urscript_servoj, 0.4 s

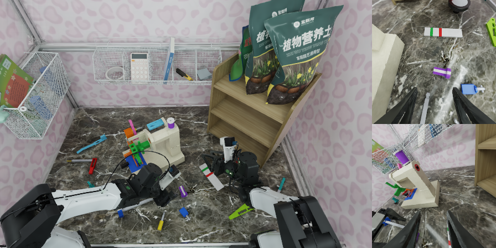R joints 12 77 21 42 -32 20, 331 -145 145, 70 69 -22, 55 -70 -45, 49. L joints -50 86 40 -3 5 3, 227 9 61, 35 -56 -75, -82 -57 4, 63. Camera -122 -55 879, 64 0 -77, -1 -100 -1
servoj([0.2016, 1.3392, 0.3596, 0.7333, -0.5618, 0.3416]) # right
rq_move(123) # right
servoj([-0.8703, 1.5038, 0.6926, -0.0453, 0.0873, 0.0519]) # left
rq_move(85) # left

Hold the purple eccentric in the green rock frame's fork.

servoj([-0.8464, 1.5616, 0.6604, 0.0969, 0.2130, 0.2091]) # left
rq_move(82) # left
